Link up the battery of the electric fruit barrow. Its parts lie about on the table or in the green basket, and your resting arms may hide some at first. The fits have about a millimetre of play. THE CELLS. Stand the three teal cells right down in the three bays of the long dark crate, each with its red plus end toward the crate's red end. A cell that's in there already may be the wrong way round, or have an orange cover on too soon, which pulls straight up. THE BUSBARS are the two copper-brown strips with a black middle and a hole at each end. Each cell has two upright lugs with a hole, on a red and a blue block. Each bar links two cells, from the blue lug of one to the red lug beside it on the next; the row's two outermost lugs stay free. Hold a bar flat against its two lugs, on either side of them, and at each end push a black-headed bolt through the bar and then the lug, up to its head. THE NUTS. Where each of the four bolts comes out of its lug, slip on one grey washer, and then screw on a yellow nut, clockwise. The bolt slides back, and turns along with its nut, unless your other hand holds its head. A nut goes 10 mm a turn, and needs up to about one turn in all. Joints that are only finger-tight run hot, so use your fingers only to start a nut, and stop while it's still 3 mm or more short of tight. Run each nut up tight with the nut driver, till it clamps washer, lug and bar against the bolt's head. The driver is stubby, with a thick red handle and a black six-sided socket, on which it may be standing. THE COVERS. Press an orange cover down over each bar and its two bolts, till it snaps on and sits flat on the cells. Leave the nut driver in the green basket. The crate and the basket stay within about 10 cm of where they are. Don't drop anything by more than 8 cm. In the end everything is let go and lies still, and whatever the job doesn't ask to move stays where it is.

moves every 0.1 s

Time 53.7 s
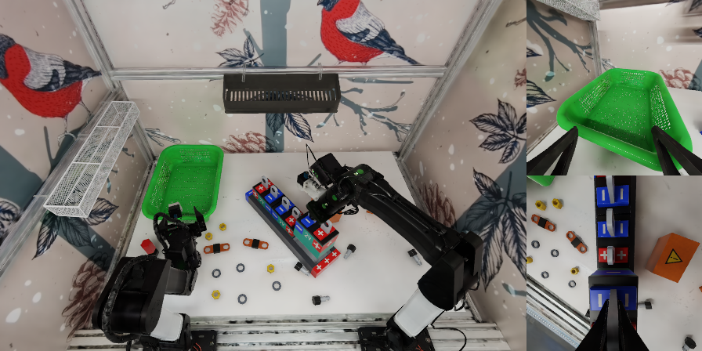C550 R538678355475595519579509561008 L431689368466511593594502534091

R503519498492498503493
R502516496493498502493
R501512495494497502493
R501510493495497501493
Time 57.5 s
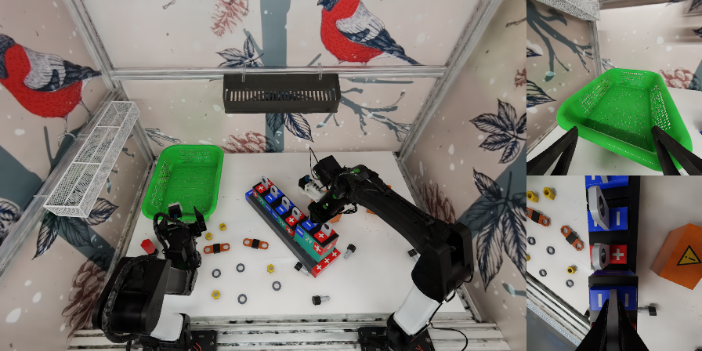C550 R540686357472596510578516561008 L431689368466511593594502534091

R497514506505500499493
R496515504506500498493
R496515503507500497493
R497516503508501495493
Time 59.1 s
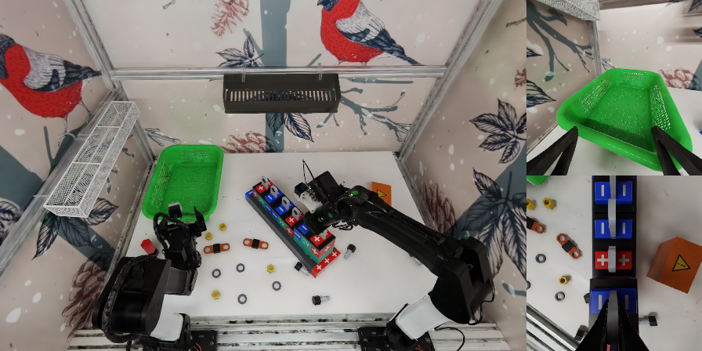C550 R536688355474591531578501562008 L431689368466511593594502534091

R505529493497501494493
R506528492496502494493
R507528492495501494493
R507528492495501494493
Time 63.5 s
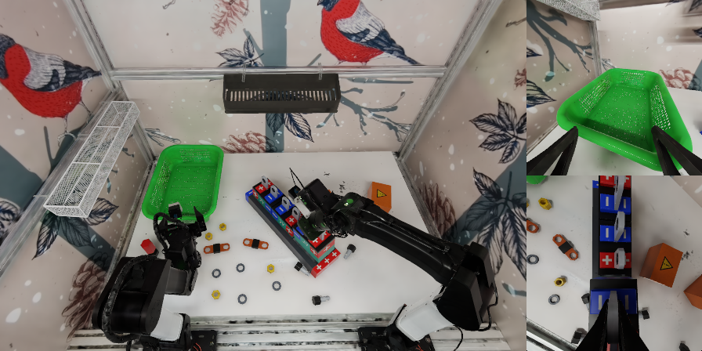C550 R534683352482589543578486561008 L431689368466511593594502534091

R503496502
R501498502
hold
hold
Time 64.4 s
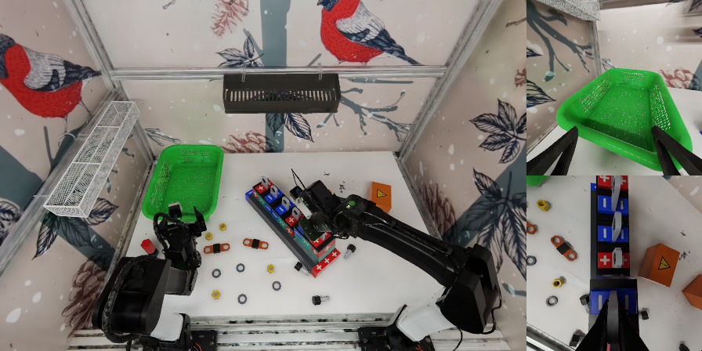C550 R535683353483588545578485560008 L431689368466511593594502534091

R497507500
R492504502
R489503502
R487504501
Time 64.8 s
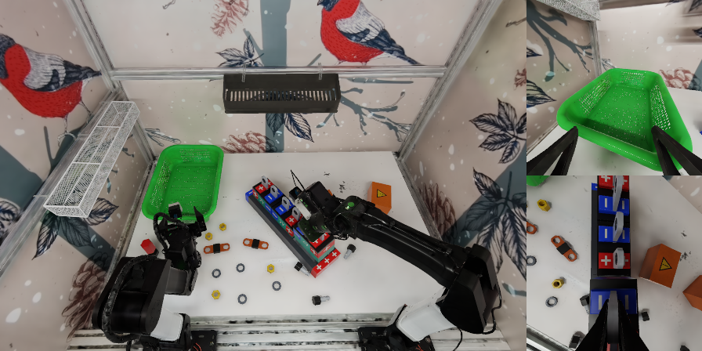C550 R534684352482588545578484561008 L431689368466511593594502534091

R486504502
R488504503
R491501505
R491500504
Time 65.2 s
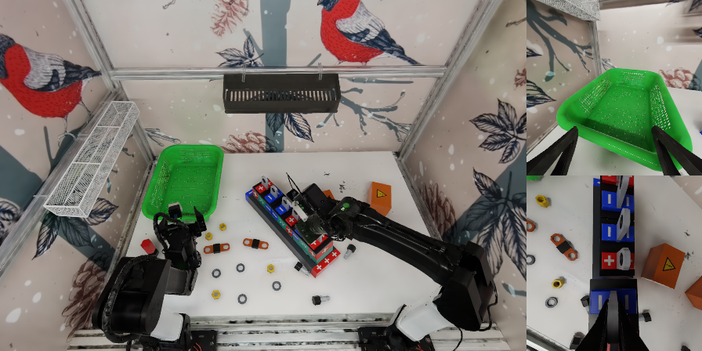C550 R533685352483588544577484561008 L431689368466511593594502534091

R492501504
R492505504
R492509503
R493513503
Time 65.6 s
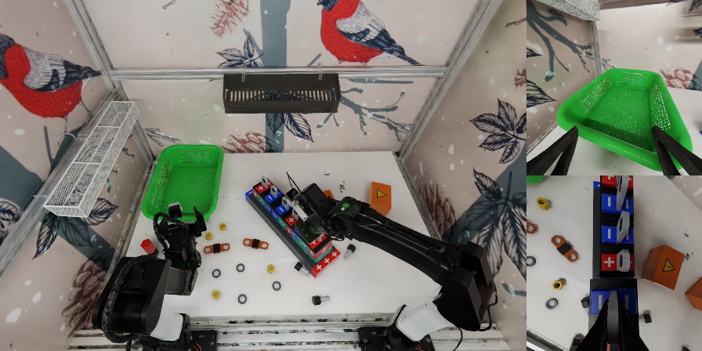C550 R533685352483588545578484561008 L431689368466511593594502534091

R493517502
R493515502
R492511502
R494509503498499503493
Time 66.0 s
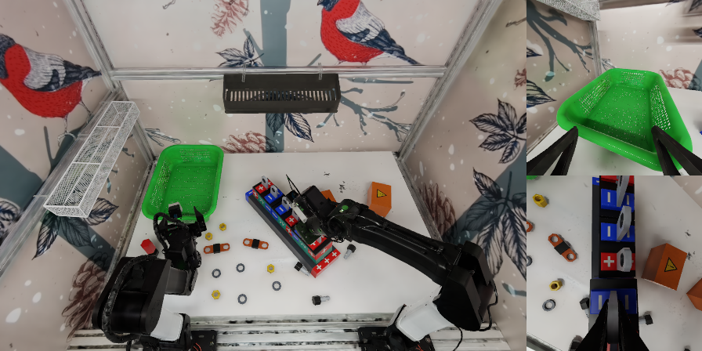C550 R533687352483588545578483561008 L431689368466511593594502534091

R497510504498499505493
R498510503498499506493
R498510502497499508493
R499510503497499508493
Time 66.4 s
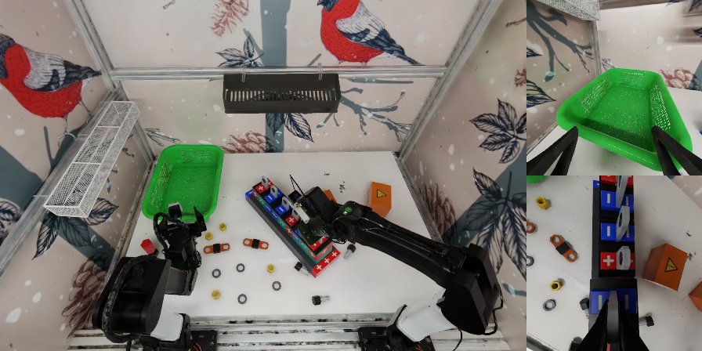C550 R534687352480587546578486561008 L431689368466511593594502534091

R500511503496499508493
R499511503496498508493
R499511502497498508493
R500512502497498508493
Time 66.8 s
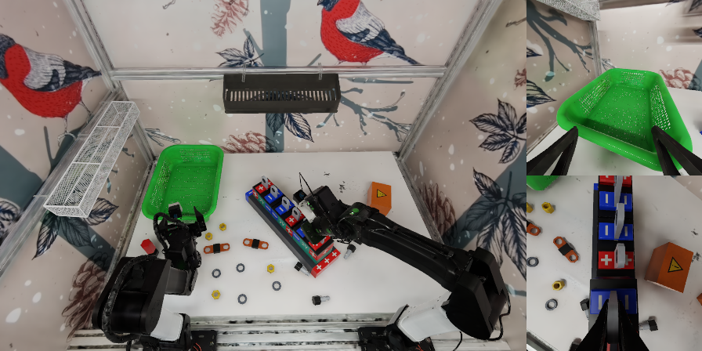C550 R535688353474586545578492561008 L431689368466511593594502534091

R501512501497498508493
R500514502497499506493
R500513501498499505493
R500512501498499504493
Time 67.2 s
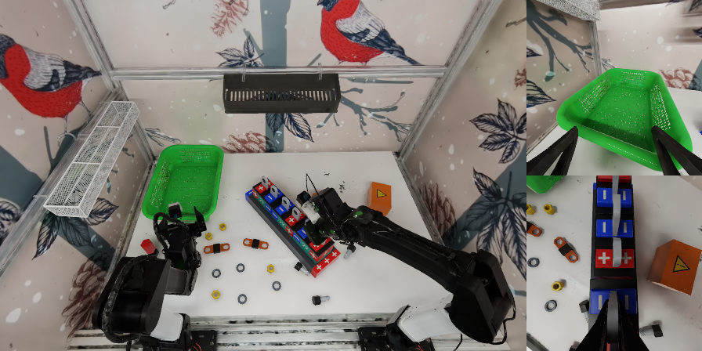C550 R536691353470585544579496561008 L431689368466511593594502534091

R501513501498499504493
R501513501498499503493
R501510501498499503493
R500506501
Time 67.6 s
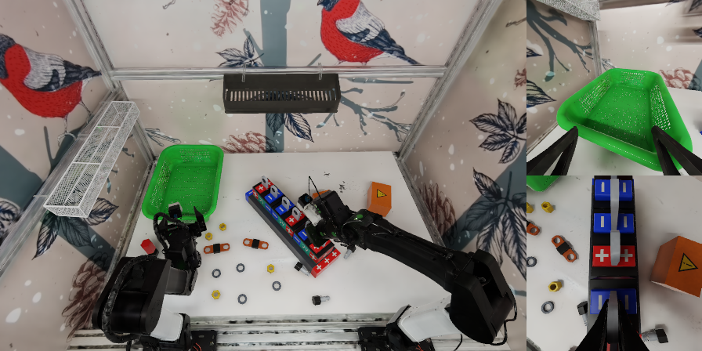C550 R537694353469584543579498561008 L431689368466511593594502534091

R499503501
R499503501
R499503501
R499503501
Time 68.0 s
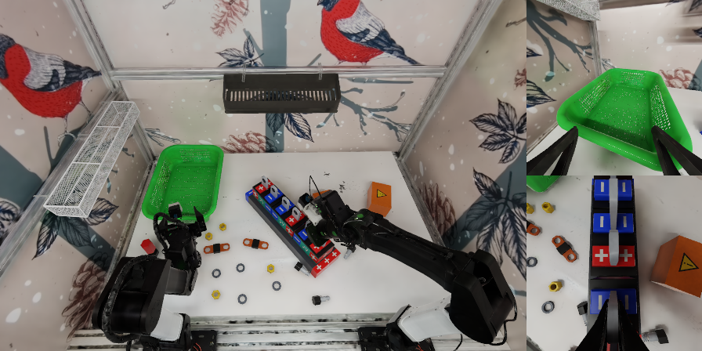C550 R537694353468584543579499561008 L431689368466511593594502534091

R499503500
R499503500
R498503500
R498502500
R499502500
R499502500
R499502500
R499503500
R499502500
R499502500
R499502500
R499502500
R499502500
R499502500
R499502500500499499529
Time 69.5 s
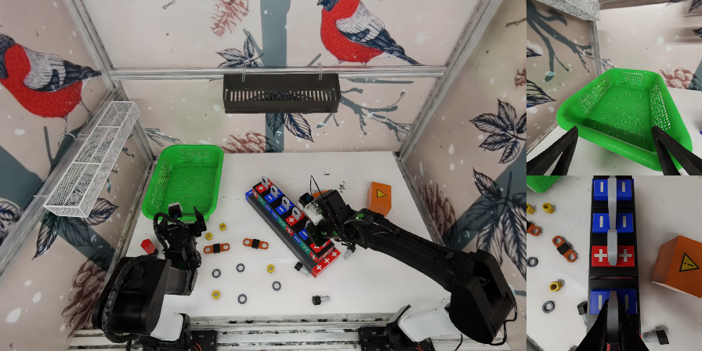C550 R537694354467584543579499562011 L431689368466511593594502534091

R500502500500499499529
R501503499499500499522
R505508493496500497500
R507510491494500496500
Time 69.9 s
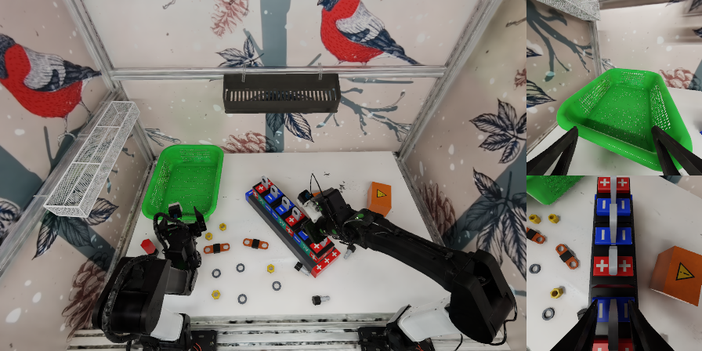C550 R536692356464581546578499562036 L431689368466511593594502534091

R507510491494500496500
R506508491495500496500
R505505493496500497500
R503502496
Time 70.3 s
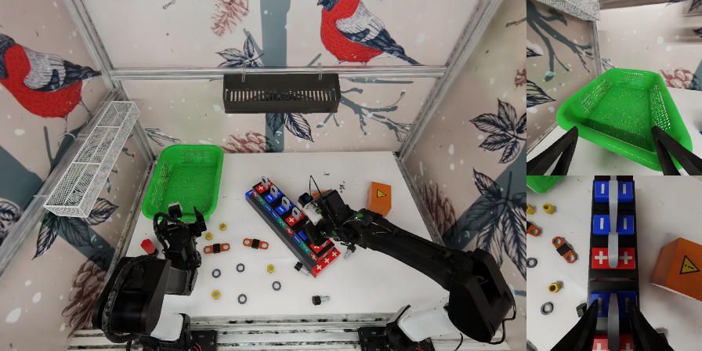C550 R537695354467584543578499562036 L431689368466511593594502534091

hold
hold
R499498502
R498497502
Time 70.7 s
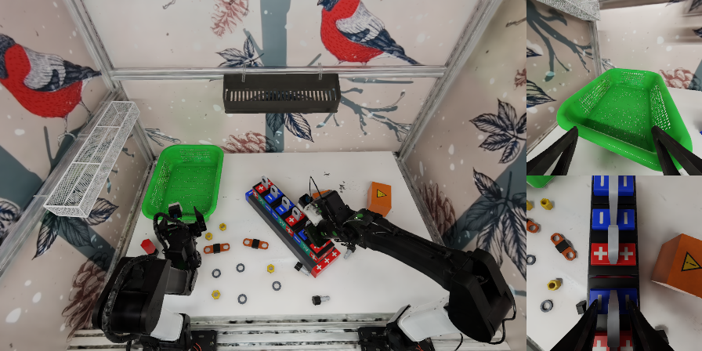C550 R538695353468585542578499562036 L431689368466511593594502534091

R498497502
R498497502
R498497502
R498497502
R498497502
R498497502
R499498502
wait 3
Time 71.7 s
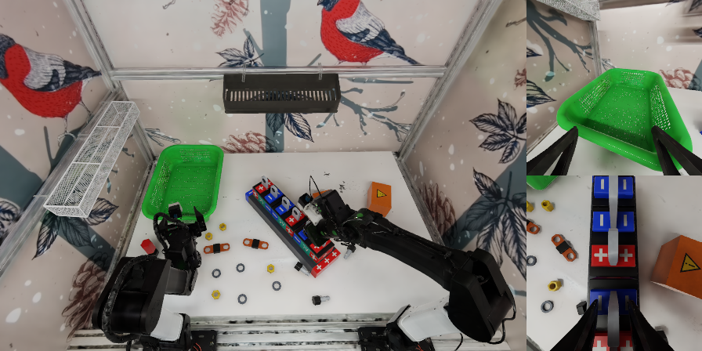C550 R537695353468585542578499562036 L431689368466511593594502534091

R502491497 L514496503496503497460
R505483494500501501500 L529493506492505494460
R508475491 L539488510489507492464
R515468486499504501500 L541491510485505492485
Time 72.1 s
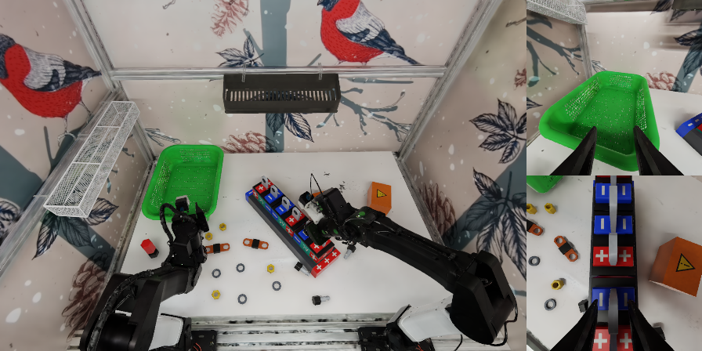C550 R538692353468585542578499562036 L439683370473513595596499527045

R520464482497506501500 L537504507479503493492
R525464480495509501500 L537511504476502495500
R522476483494508500500 L524514500480500497500
R525480482492510499510 L523510499482499498500
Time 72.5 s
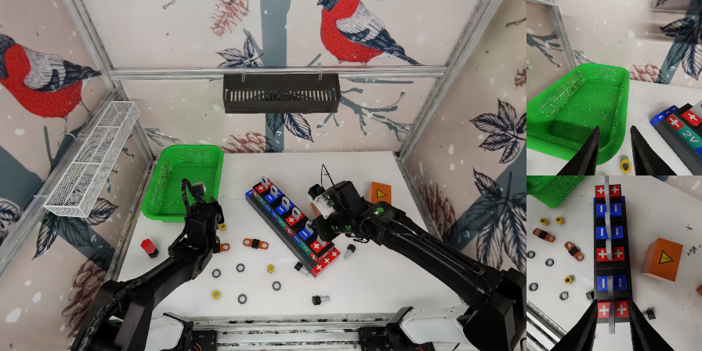C550 R542680350468584544582502558038 L454680374482530594598496520037

R528482480490511499510 L526507499482499498500
R531476479490513499506 L535500503483499498500
R526479481492511500500 L526501502486498499500
R524487483491511500500 L523505501485497501500
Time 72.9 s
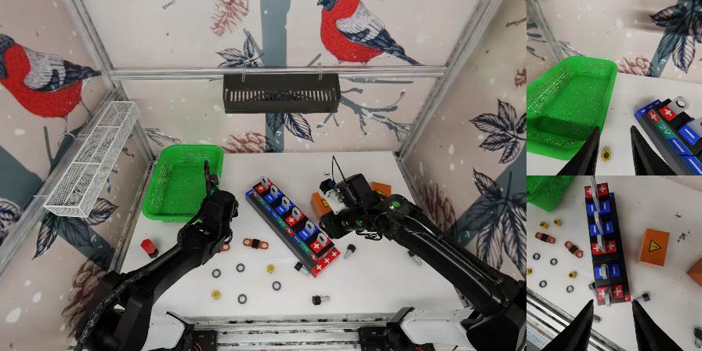C550 R548672347471586541587505549046 L465677377486541590598495518037

R524497485488512499500 L524506500484496502500
R525501486487514499500 L533500503484497503500
R519501488489511500500 L524499501488497502500
R516506489488511500500 L521500499488495504500
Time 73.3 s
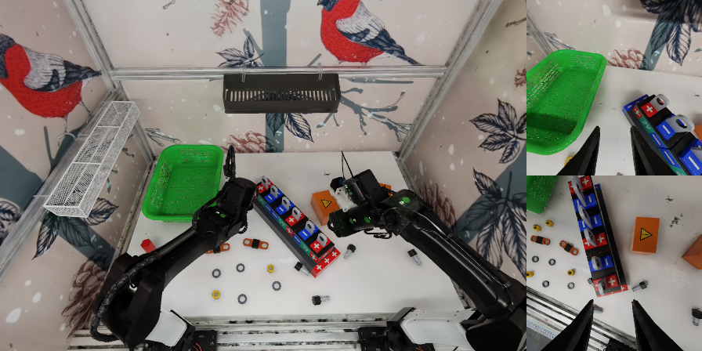C550 R554671345476590538592508539046 L477675379487551585599497517037

R516510490487511500500 L522502499487494505500
R517511492486513500500 L531498503486494506500
R514509492488510500500 L522499500489495505500
R512509493488510501500 L518502499489492507500
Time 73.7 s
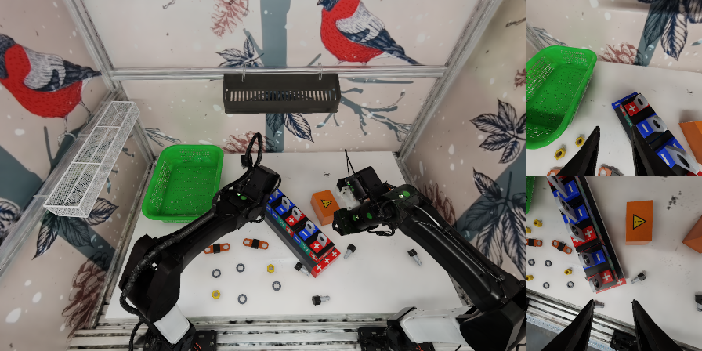C550 R557673345480593531595512528046 L489672382485558580598500518037

R512510493488511501500 L519504499489491508500
R514513494487513501500 L529500504489490508500
R511511493489510501500 L519503499491492508500
R511512493488511501500 L514508500492488508500
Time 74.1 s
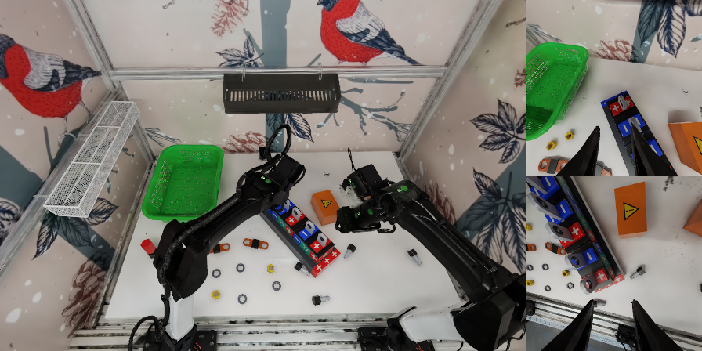C550 R561676346482595524598514517046 L501670386480563575597504523037

R512514494487512501500 L512513503492484508500
R513516495486513501500 L520513510493482508500
R515519495484515501500 L508527510495479505500
R515521495483517502500 L490538508496476503500
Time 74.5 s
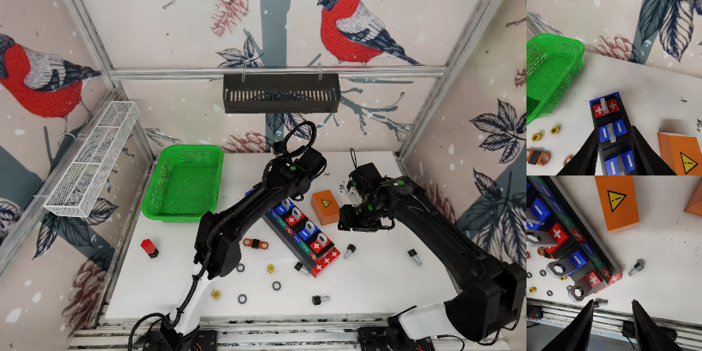C550 R564681347484597516599516502046 L511674392471566569593503536037

R512516494486514502500 L478534502497479504500
R512518493485514502500 L478532507501478501500
R512520492484515502500 L478532512504477499500
R511518492485513501500 L481526511504480499500
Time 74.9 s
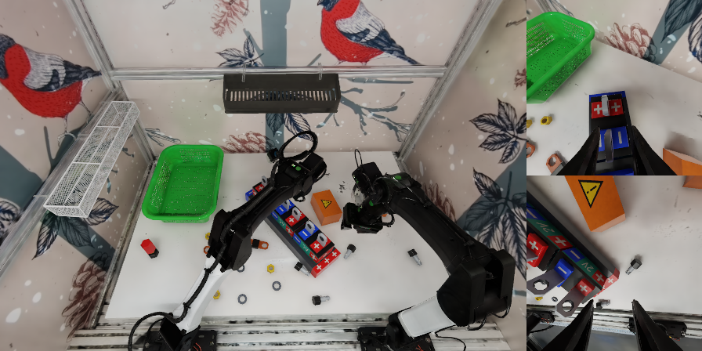C550 R568687349484598507598517486046 L509684396462567563585499553037

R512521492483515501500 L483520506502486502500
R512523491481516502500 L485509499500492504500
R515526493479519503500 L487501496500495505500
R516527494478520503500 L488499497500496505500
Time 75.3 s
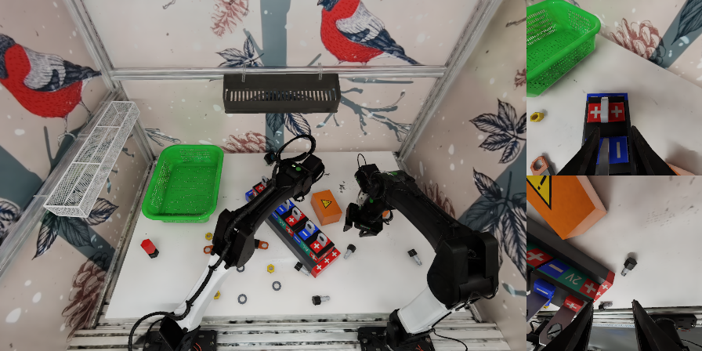C550 R572695350483598495594515469046 L508688397459568561581496559037

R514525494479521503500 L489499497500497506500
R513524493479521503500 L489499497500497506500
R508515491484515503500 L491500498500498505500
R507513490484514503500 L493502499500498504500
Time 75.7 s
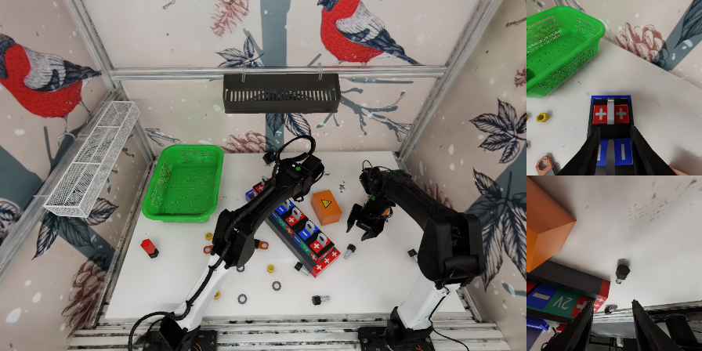C550 R576702352479597485587511452046 L506687397456566561580498560037

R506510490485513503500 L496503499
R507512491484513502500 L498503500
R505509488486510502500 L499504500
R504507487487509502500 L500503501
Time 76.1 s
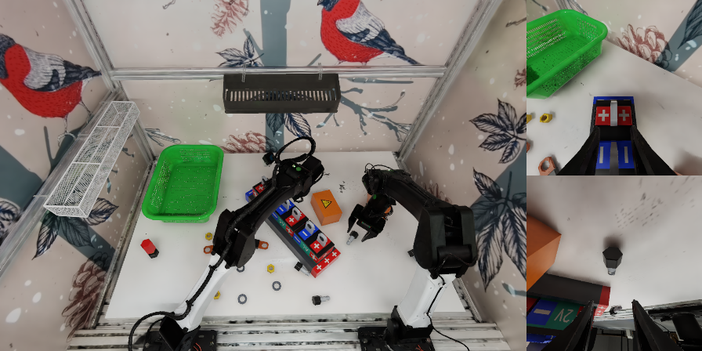C550 R579707354475595479580508441046 L505687396454565560579500561037

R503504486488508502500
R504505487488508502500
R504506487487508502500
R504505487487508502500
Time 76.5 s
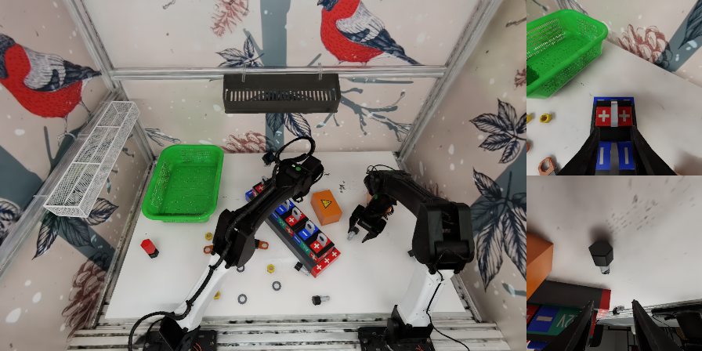C550 R580710354473593476577506436046 L505687397453565560579500561037

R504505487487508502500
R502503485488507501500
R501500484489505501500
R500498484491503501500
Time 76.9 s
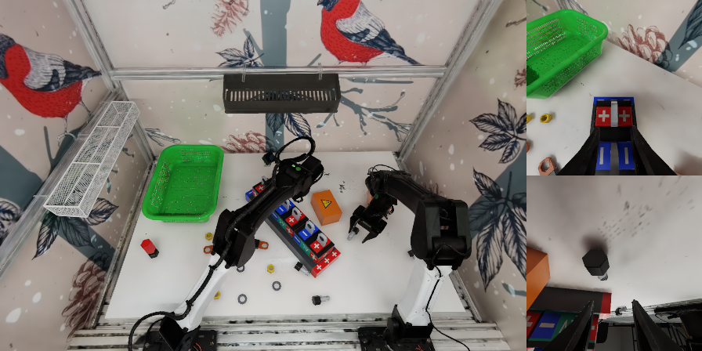C550 R581711355471592474574504432046 L505687397453565560579500561037

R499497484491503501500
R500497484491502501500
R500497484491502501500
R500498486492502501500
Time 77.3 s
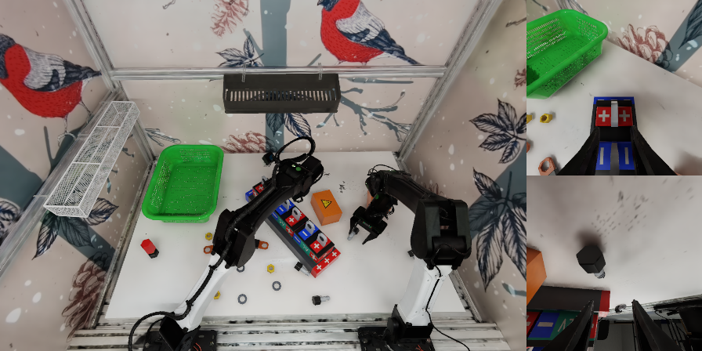C550 R581711353470591471573502431046 L505687397453565560579500561037

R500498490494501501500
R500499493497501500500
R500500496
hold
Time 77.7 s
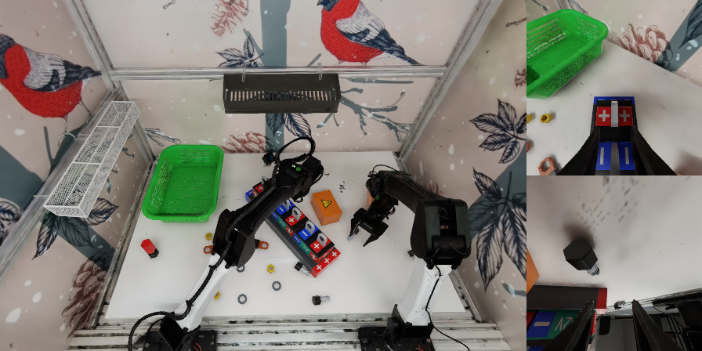C550 R581711351470590468572500430046 L505688396453565560579500561037

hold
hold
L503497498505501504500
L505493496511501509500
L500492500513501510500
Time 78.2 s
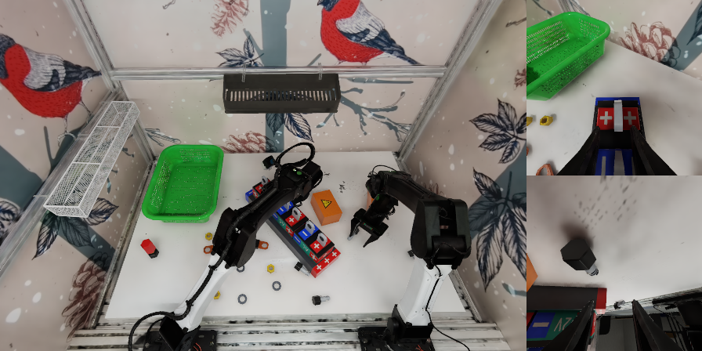C550 R581711351470590468572499430046 L503692397448560561578504562037

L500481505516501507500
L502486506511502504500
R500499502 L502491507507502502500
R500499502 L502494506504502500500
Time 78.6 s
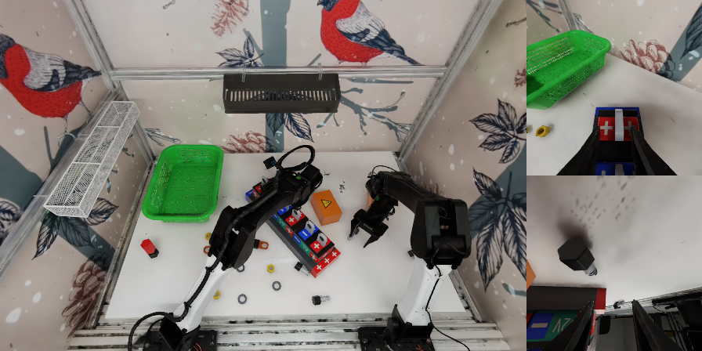C550 R581711351470590467572499430046 L501690399445551566578503562037

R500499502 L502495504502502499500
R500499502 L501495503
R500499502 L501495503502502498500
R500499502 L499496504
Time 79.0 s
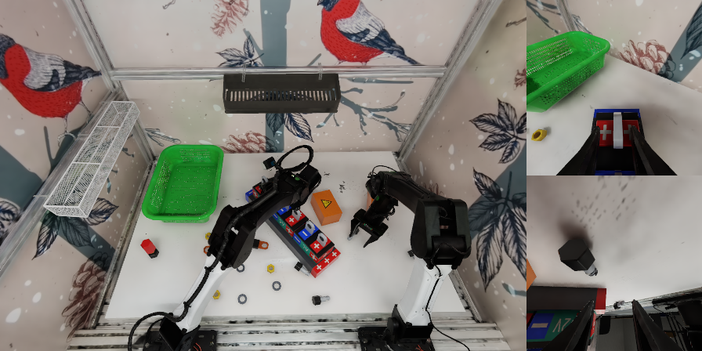C550 R581711351470590468572499430046 L501692400445550567579503562037

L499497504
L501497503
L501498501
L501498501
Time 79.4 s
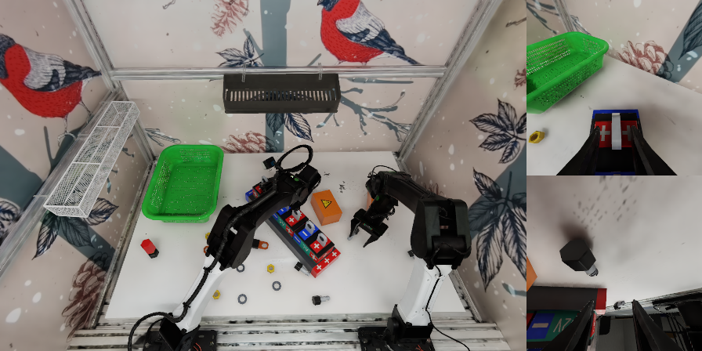C550 R581711351470590468572499430046 L501692400446549568579503561037

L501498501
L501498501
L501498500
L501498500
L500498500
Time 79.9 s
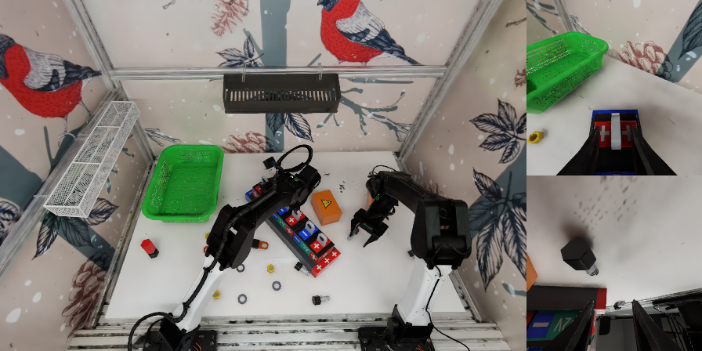C550 R581711351470590468572500430046 L501692400446549569579502561037

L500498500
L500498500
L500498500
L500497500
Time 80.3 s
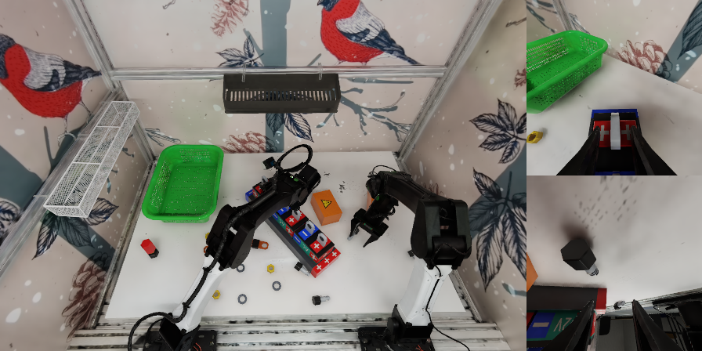C550 R581711351470590468572500430046 L501692400447550569580502560037

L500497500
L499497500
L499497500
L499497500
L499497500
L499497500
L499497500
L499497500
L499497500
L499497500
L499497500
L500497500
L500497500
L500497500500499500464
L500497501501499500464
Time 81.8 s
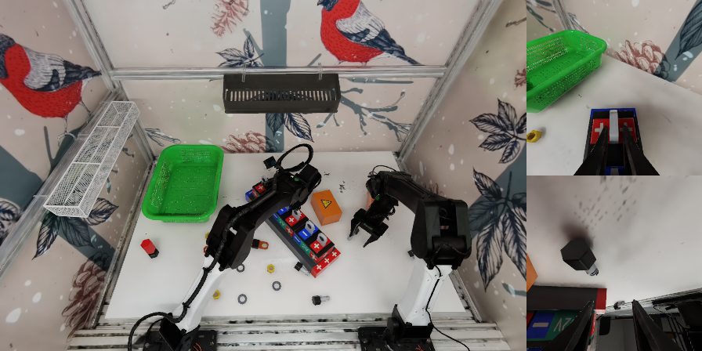C550 R581711351470590468572500430046 L502691400448551569580500560013

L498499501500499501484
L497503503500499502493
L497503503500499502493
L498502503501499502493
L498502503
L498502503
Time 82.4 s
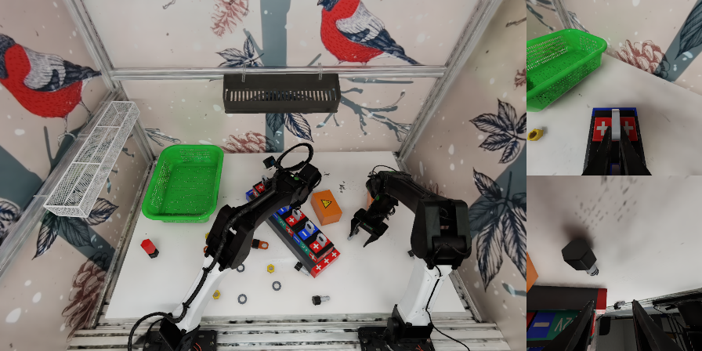C550 R581711351470590468572500430046 L502690400448551569580500560008

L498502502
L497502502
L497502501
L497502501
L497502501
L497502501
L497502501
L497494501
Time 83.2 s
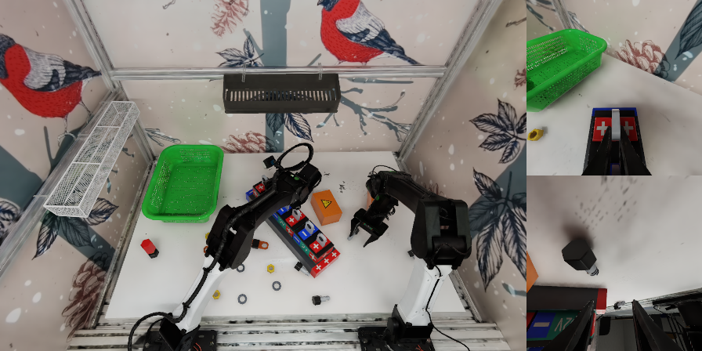C550 R581711351470590468572500430046 L502690400448551568580500560008

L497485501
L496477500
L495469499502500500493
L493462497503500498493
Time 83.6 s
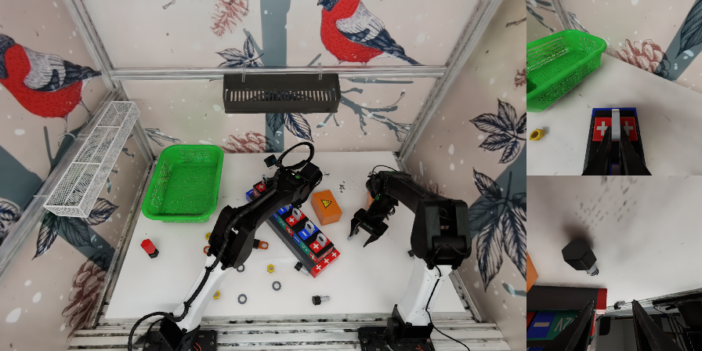C550 R581711351470590468572500430046 L503690400448552568580502560008

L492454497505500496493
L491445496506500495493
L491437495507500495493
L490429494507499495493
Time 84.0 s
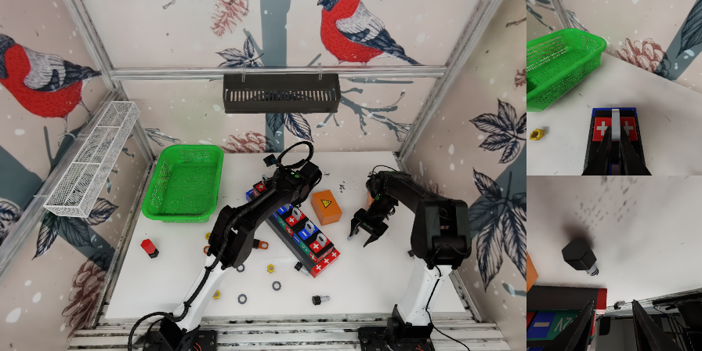C550 R581711351470590468572500430046 L502690401448553567580502560008

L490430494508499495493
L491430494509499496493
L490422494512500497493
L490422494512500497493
